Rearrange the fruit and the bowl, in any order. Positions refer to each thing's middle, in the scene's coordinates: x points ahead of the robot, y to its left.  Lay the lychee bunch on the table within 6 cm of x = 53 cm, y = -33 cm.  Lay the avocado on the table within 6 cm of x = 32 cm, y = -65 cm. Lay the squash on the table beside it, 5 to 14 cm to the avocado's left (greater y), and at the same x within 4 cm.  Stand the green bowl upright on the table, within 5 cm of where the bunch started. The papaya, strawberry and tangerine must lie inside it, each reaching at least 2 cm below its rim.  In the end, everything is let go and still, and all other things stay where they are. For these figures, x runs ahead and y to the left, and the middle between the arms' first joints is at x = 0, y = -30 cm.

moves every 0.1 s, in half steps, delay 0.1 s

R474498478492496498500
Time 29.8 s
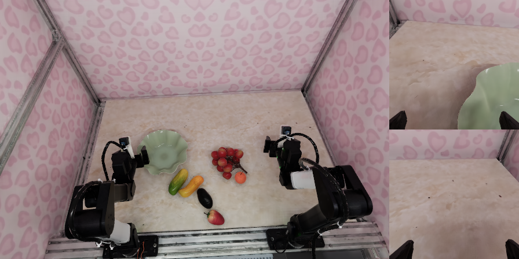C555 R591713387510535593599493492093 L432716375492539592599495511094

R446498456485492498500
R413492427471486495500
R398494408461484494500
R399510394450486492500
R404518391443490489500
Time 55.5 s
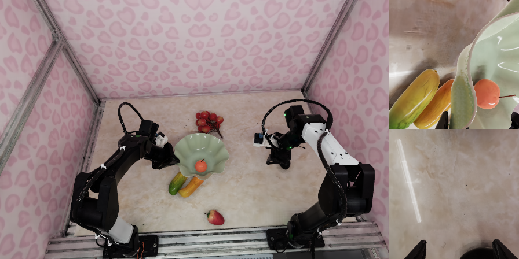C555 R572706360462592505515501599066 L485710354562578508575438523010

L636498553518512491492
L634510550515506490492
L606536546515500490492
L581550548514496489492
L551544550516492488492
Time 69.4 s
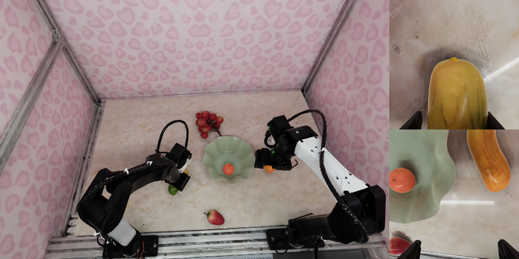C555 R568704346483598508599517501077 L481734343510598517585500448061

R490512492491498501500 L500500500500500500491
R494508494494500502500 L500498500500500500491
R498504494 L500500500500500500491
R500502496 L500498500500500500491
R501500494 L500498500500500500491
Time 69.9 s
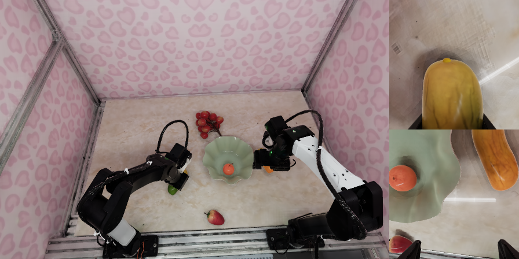C555 R566706345482598504598518500077 L481734343510598517585500448049

R501500497 L500498500500500500495
L500498500500500500495
L500498500500500500495
L500500500500500500506
L500468500
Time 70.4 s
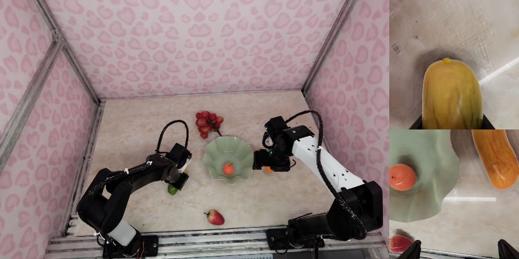C555 R566706345482598504598518500077 L481734343510598517585500448048

L500438500
L522398512500502500500
L547370525503506498500
L582386540502510499500
L604422540497512502500
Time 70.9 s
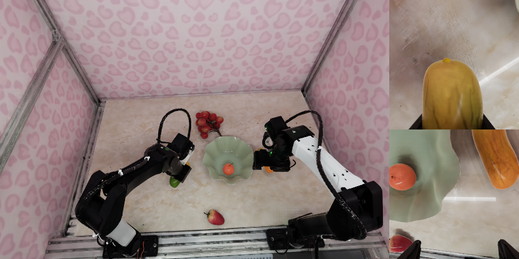C555 R566706345482598504598518500077 L488715349514597520583500445048

L615468543490510506500
L617490546489508509500
L621490551493506507500
L624484556498506504500
L617508553498506504500
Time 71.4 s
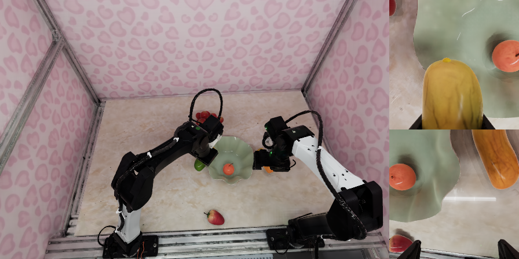C555 R566706345482598504598518500077 L516711362514598516577499437048

L610534549496508505500
L569572527494506506500
L534594509494502506500
L504582495496500505500
L506564501
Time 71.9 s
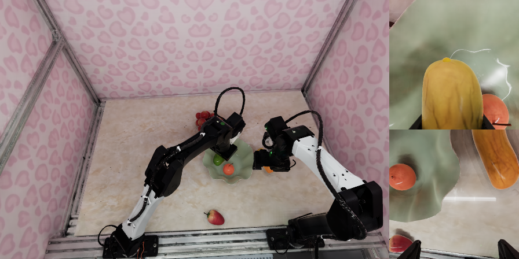C555 R566706345482598504598518500077 L530722368512598513574500433048

L512538507
L513520509
L513506509
L509504506
L507506503
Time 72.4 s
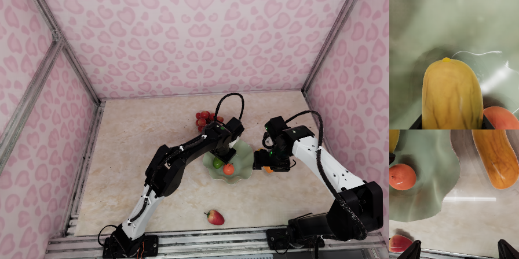C555 R566706345482598504598518500077 L530728368513598514574500433048

L504506502
L503506501
L502506499
L502504499
L501504497
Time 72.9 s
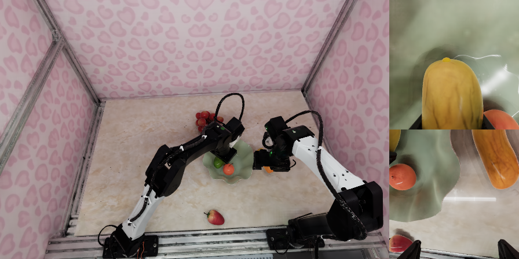C555 R566706345482598504598518500077 L531728369514598515574500433048

L499504498
hold
hold
hold
L499498498498500501514
L499496498498500501513
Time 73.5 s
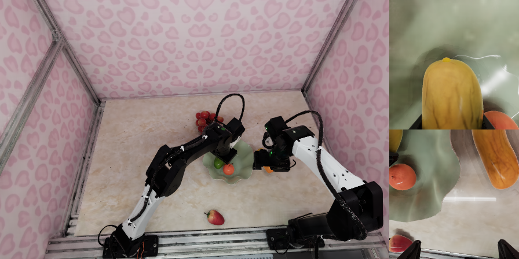C555 R566706345482598504598518500077 L531728369514598514575499433052

L492464495498500501508
L487430491
L451400494500488500500
L416378495503478498500
R469504474500484500500 L371386495503470498500
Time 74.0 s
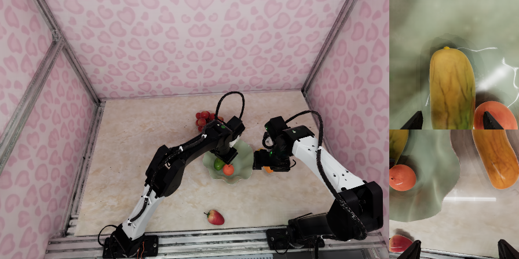C555 R566706345482598504598518500077 L527723367511599512576499435061

R442506450500468500500 L340398503505464497500
R405510418500446500500 L332426508505462497500
R389512408503436501500 L340450510504464500500
R379516400503430501500 L370462512506474498533
R377516401503430501500 L393464511508484497533
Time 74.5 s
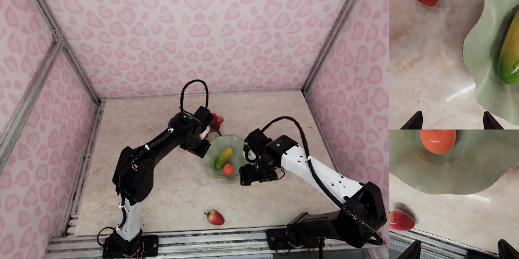C555 R548708327482598496591518538077 L495712367507599513590499456076

R378516410503430501500 L437464509509494496518
R379520416502428499500 L471466507509500496500
R388512436504444502500 L496470505509504496500
R399504450504460507500 L501474502508506497500
R434500478504480507500 L500474500508506497500
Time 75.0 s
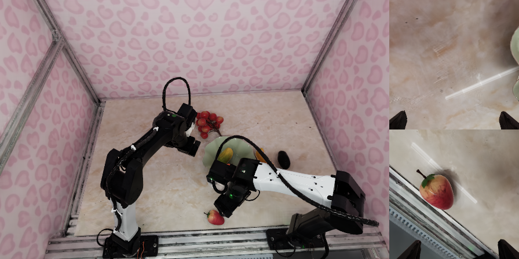C555 R527712307488599488565517574077 L487710369507599514592499462093

R460498497503492505500 L500474500508504497500
R478498510 L500476500505504497500
R481496512 L500482500
R481496512 L500492500
R483498511
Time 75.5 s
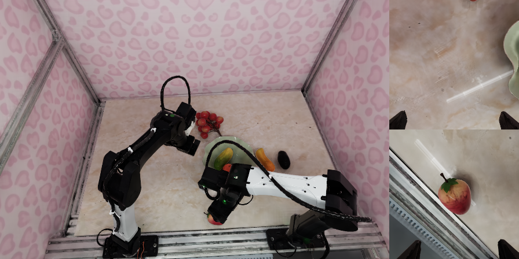C555 R524712306487598488562518577077 L487707369508598517591499459093

R488500510
R493500507
R496500505
R498498504
hold
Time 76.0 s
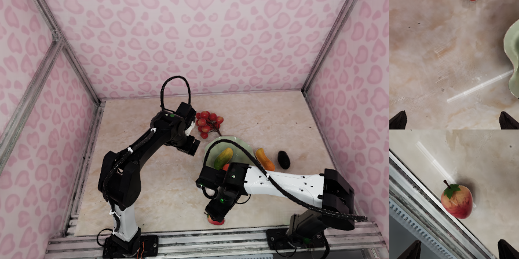C555 R521712307486598488561518577077 L487707368508598517591500459093

hold
hold
hold
hold
hold
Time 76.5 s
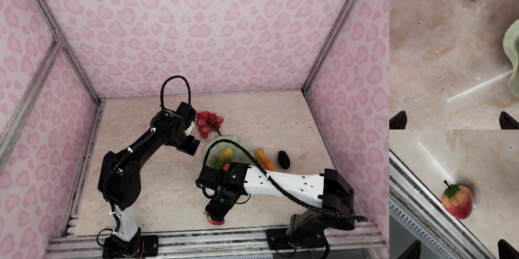C555 R521712307486598488561518577077 L487707368508598517591500459093

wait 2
R494534499
R485566498500496500500
R481598493
R485614488499494498500
R485594488
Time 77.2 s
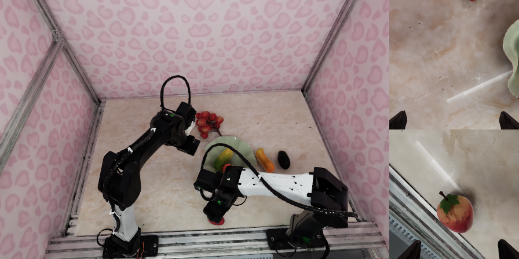C555 R520721307488598488561517577077 L487707369508598517591500459093

R481570489502496506500
R483540492503498508500
R491522494
R500514493
R506512491
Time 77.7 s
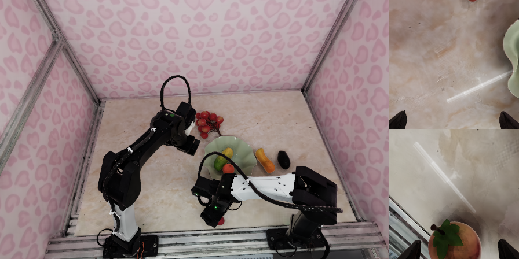C555 R517730307485598489559518579077 L487707369508598517591500459093

R510514489
R511514488
R510512489498500497495
R506508494498500497495
R502506499499502498491
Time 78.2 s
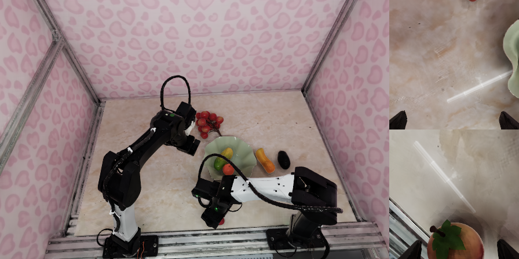C555 R518732306486598488559518579073 L487707369508598517591500459093

R502504499499502498491
R502502499499502498491
R502502499500500500491
R502502499500500500491
R502502499500500500491
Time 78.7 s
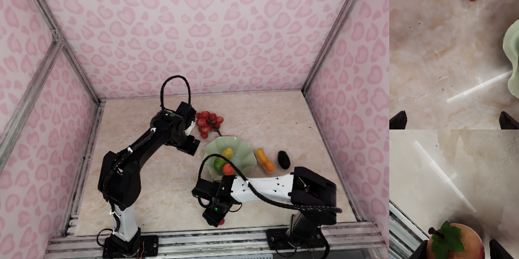C555 R518732306486598488559518579056 L487707369508598517591500459093

R500500500500500500491
R500500500500500500491
R500500500500500500491
R500500500500500500491
R500500500500500500495
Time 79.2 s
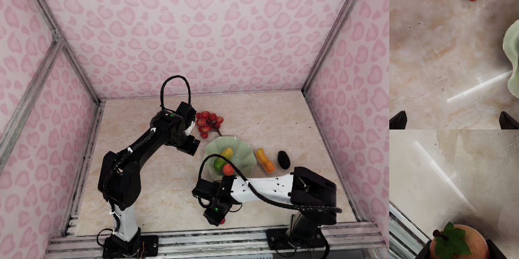C555 R518732306486598488559518579050 L487707369508598517591500459093

R500464500500500500495
R500430500500500500495
R511392528500520500506
R519362556502540503500
R548378597502562503500
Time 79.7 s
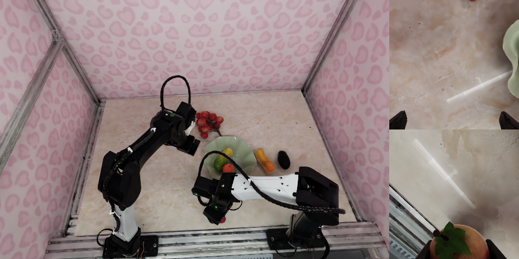C555 R518725307487598488562518577050 L487707369508598517591500459093

R574410631500578500500
R593446645498582494500
R590462649498578494500
R582462650502574499500
R575466651503572501500
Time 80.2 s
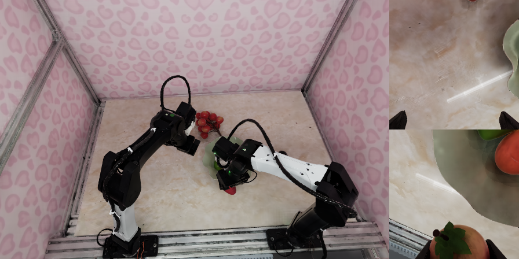C555 R532711333482598496591518537050 L487707369508598517591500459093

R572492646500578500500
R570512638500582500500
R550550601502566499500
R530576573504548500500
R509576544507526503500
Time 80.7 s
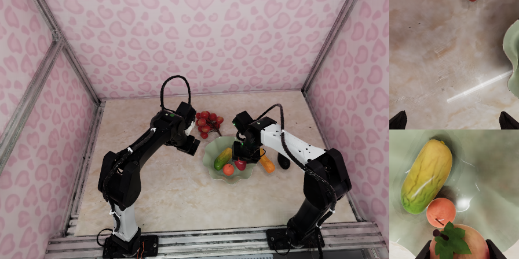C555 R546715358484599503598516489050 L487707369508598517591500459093

R503572527507514503500
R497538525508508505500
R498512527509506504500
R499496524508504502500
R502496518506504501500
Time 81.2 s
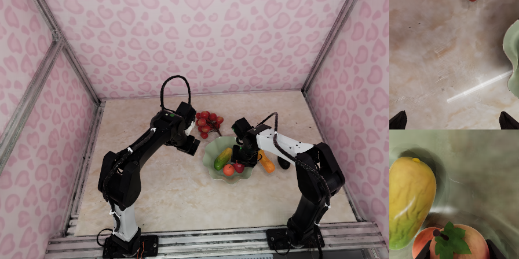C555 R545726361484599505597517483050 L487707369508598517591500459093

R504496514
R506496513
R505496511
R505496508
R503496508
